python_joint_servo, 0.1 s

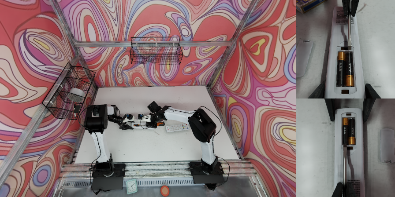R joints 45 117 80 -29 -20 -36, 292 62 50, 4 51 -86, 100 -9 -1, 4. L joints 2 119 63 -45 54 103, 309 179 16, -8 -81 -58, -100 9 2, 50. Camera -141 57 891, 64 -1 -77, -2 -100 -1
right.servo_j([0.783, 2.038, 1.390, -0.513, -0.354, -0.637])
right.gripper.move(0.004)
left.servo_j([0.029, 2.085, 1.106, -0.785, 0.939, 1.795])
left.gripper.move(0.050)

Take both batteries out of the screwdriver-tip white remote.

right.servo_j([0.784, 2.045, 1.385, -0.502, -0.351, -0.633])
right.gripper.move(0.000)
left.servo_j([0.027, 2.082, 1.101, -0.778, 0.925, 1.791])
left.gripper.move(0.009)
